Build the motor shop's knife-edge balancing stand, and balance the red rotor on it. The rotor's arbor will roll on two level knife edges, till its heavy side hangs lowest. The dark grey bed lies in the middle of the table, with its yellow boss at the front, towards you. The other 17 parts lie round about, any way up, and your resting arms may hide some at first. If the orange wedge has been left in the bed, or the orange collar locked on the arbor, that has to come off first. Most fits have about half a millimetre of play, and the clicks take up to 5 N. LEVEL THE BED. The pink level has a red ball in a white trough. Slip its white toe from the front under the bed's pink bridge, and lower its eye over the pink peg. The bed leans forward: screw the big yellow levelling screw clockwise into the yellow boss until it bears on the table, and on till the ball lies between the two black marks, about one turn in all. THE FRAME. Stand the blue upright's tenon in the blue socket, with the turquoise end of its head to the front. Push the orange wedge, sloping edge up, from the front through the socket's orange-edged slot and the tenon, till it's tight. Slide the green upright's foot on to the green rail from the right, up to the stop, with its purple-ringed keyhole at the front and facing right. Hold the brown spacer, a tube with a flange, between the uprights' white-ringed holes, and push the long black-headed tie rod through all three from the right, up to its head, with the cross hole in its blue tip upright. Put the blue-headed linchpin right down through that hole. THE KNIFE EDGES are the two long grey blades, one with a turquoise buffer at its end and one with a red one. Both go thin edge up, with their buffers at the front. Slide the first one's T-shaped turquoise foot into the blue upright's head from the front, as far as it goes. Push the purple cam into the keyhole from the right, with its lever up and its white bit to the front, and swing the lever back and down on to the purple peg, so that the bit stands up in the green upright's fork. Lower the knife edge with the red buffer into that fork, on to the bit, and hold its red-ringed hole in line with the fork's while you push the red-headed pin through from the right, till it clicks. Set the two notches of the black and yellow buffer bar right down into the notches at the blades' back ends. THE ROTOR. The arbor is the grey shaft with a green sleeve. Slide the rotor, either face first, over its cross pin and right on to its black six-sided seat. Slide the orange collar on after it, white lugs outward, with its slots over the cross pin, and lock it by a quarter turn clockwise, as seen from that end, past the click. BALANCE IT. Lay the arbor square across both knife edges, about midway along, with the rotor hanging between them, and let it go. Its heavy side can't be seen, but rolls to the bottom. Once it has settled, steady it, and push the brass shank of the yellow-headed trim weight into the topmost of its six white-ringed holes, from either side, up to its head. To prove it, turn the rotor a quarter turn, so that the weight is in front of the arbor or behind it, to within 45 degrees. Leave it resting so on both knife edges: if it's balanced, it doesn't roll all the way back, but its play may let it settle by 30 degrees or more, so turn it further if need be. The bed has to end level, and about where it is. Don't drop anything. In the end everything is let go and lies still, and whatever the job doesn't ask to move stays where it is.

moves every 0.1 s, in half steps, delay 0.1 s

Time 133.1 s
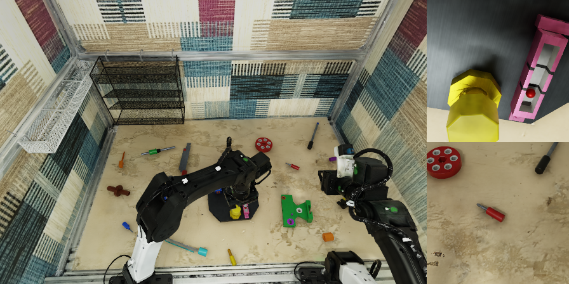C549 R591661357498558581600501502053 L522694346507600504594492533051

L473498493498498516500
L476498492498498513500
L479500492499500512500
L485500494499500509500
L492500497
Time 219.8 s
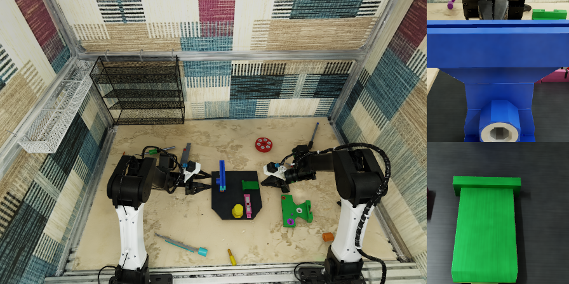C549 R548712376415553502501497600000 L496703375599512499499500400045

R500502493 L500504500
L500504500
L500504500
L500504500
hold
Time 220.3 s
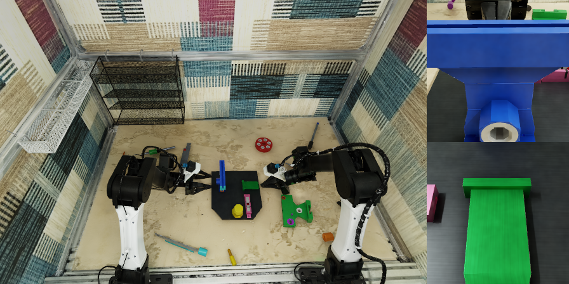C549 R547712375415552501501500600000 L496703375599512499499500400045

hold
R500502503
R499506502
R496508502
R496510502
R492508501
R486506502
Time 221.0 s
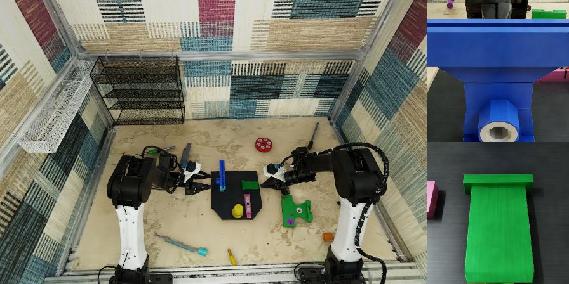C549 R547713374415552500501501600000 L496703375599512499499500400045

R483502503
R483502503
R485502504
R480500503
R478500504
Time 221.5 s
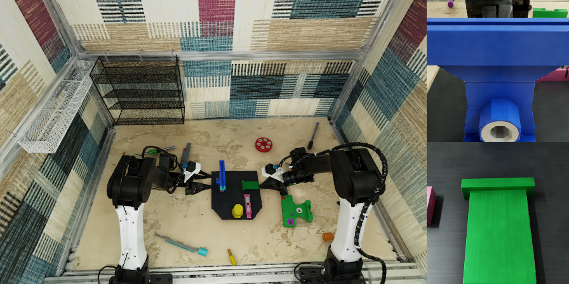C549 R546714374415552500502502600000 L496703375599513499499500400045

R473498503506496499500
R469498502506496499500
R467498501508496499500
R464498501508494499500
R460496501510494500500
